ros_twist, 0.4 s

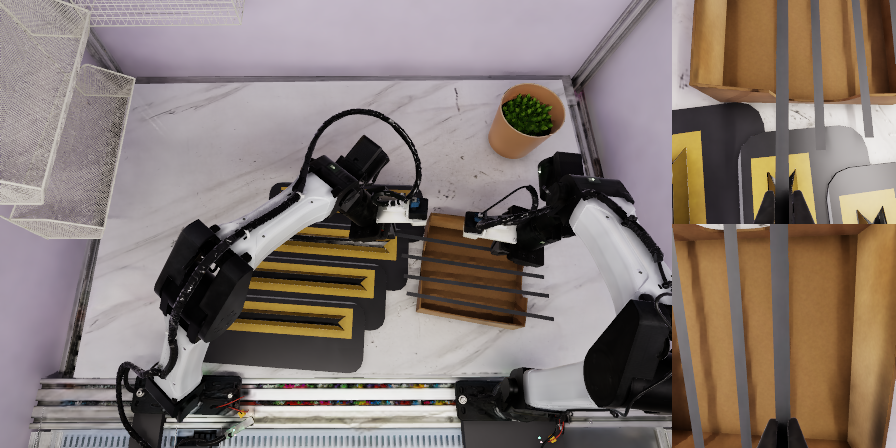R 275 -287 90, -1 25 -97, 99 -16 -5, 7. L 307 -80 87, -14 -58 -80, -99 15 6, 7. Camera 40 24 863, 34 0 -94, 2 -100 0

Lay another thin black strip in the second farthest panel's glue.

right_twist: {linear: {x: 0.034, y: 0.196, z: 0.002}, angular: {x: 0.00, y: 0.00, z: 0.08}}
right_gripper: {position: 0.002}
left_twist: {linear: {x: 0.011, y: 0.197, z: 0.005}, angular: {x: 0.01, y: 0.01, z: 0.04}}
left_gripper: {position: 0.002}
